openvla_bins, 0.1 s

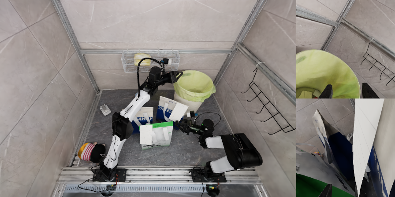R 197 166 815, -92 -27 28, 36 -30 88, 33. L 195 -158 758, 90 -36 25, 34 21 -92, 41. Camera 887, -1 -65 -76

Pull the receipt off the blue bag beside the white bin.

128 128 128 129 127 127 0 128 128 128 128 128 128 112
